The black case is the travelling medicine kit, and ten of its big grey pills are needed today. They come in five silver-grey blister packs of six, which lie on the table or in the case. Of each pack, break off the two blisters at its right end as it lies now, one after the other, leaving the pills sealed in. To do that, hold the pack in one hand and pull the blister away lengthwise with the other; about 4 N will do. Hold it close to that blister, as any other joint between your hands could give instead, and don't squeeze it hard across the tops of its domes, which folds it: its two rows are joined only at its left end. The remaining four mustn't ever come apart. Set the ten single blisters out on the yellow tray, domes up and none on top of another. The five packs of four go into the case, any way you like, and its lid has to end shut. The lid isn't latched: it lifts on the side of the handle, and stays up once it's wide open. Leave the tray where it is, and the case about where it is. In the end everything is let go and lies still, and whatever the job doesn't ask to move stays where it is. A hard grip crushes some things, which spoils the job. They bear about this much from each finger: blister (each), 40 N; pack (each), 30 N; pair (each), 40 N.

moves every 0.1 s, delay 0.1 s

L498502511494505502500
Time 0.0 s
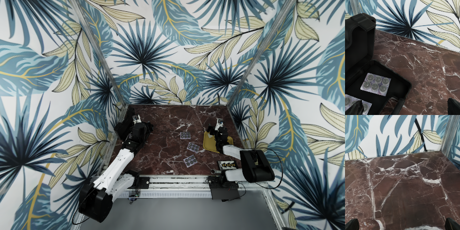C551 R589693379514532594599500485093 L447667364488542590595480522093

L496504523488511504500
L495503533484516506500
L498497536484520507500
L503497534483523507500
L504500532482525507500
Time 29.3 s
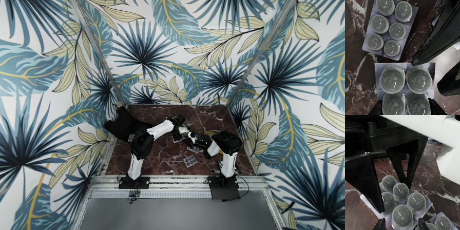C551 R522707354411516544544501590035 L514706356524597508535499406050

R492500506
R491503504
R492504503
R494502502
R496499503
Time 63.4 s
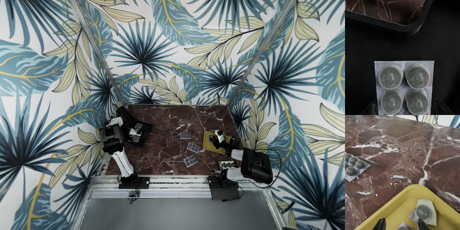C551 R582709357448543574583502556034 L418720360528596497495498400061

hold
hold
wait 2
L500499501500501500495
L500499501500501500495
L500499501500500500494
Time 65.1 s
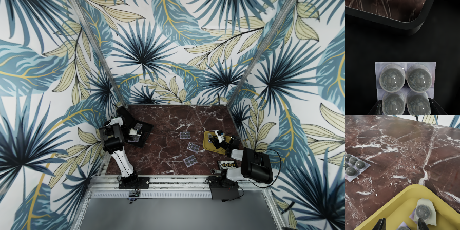C551 R582709357448543574583502556034 L417721361528596497496498400050

L501478499
L505467499
L509459500501499500500
L522458498501497501500
L533458497501496500500
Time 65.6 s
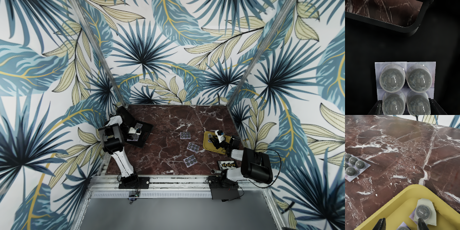C551 R582709357448543574583502556034 L418713361528596496497497400050

L535465497501496500500
L539475496501494500500
L541482496501492500500
L542486496501491499500
L545490498501491499500
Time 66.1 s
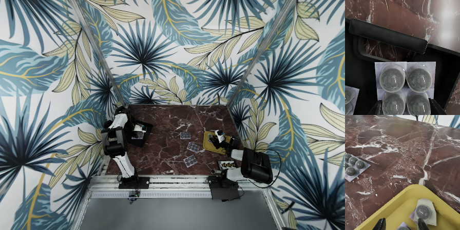C551 R582709357448543574583502556034 L434705359527596495500495400050

L545494500503491499500
L545496501503490500500
L546496501504490499500
L546495504505490499500
L544495504505490499500
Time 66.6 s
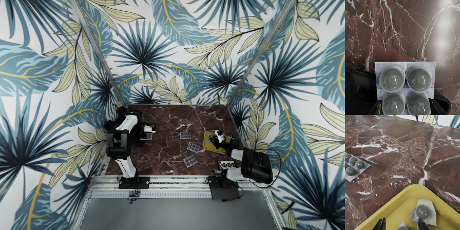C551 R582709357448543574583502556034 L452705357526596496506494400050

R484499498502496501500 L544495505505490499500
R469498497503492503500 L544495505505490499500
R457499495504489504500 L544495504505490500500
R469501494502493504500 L530495505505491500500
R470500495503494504500 L529495505505491500500
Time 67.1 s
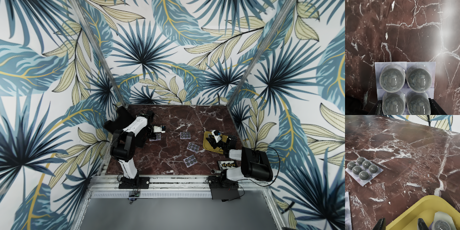C551 R571709356439539569576503565034 L470705356527596497512494401050

R467497497504494505500 L531496506505491500500
R457498495504491505500 L538497506505491500500
R471498497503495504500 L531496507505493500500
R473495499504496504500 L532497509505492500500
R470495499505496504500 L534498512505491500500
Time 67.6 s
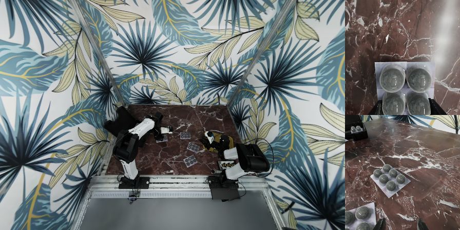C551 R558708355429533562567504574034 L482705354526596499519493402050

R460497496505493505500 L541499512505491501500
R473497498504496504500 L533499511505494500500
R474494500505497504500 L533498512506493500500
R470492501506496504500 L535498512506492500500
R462493499506493505500 L539498512506491500500
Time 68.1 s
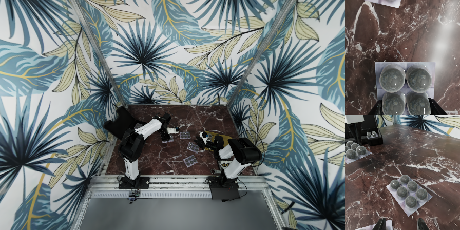C551 R543708352420528554557504582034 L494706354524597500526494404050

R472493502505496504500 L535498509505493499500
R478491504505498504500 L529498510505493499500
R481491504505498504500 L525497512505493499500
R480494503504498504500 L523497513506494499500
R483496502503499503500 L522498510505495499500
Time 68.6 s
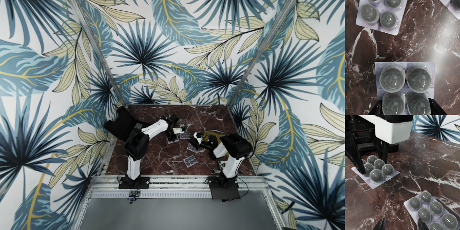C551 R532707352414522546548503588034 L505707354524597502531494405050

R486496502503500503500 L520498509505496499500
R489495502503500502500 L517497510505497499500
R491497503 L515497510505497499500
R492497502501500501500 L514497509505497499500
R492499502501500502500 L514497509505498499500
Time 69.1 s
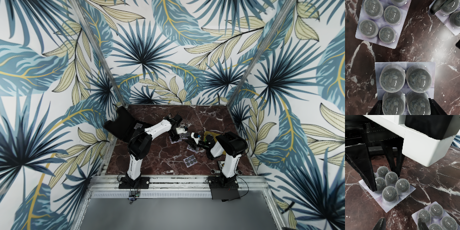C551 R527706351412518543544501590034 L510707354524597503534494406050

R492500502 L515497509505498499500
R495501501 L512497509505498500500
R497499501 L509497508505498500500
R500498502 L506497508505499500500
R500499502 L505498508505499499500
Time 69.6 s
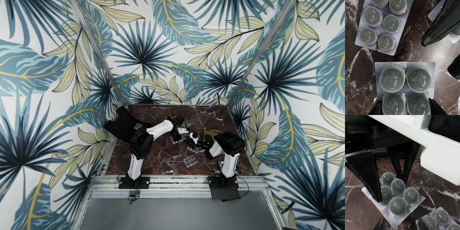C551 R525706351411517542543502590034 L512707354523597503535495406050

R500500502 L505497508505499499500
R500500502 L505498508505499499500
L505498508505499499500
L505498506504500499500
L504498504
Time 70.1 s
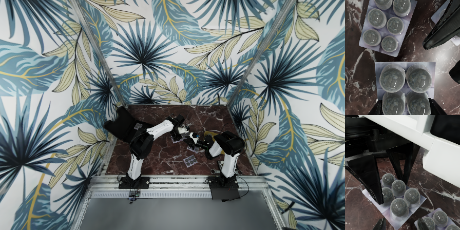C551 R525706352412517544544502590034 L513707356523597507535498406050

L502498502
L501499501
hold
hold
hold
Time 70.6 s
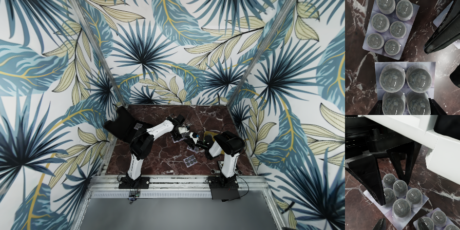C551 R525706352412517544545502589034 L514707356524597508535499406050

R495500502
R490500504
R490500505
R491501507
R493503507
R492504507
R492504507
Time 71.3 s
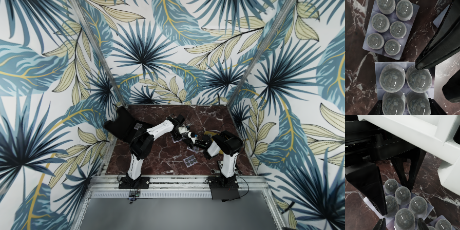C551 R521706353411516543544501590034 L514707356524597508535499406050

R493505507
R493507507
R495506506
R497504505
R499501504
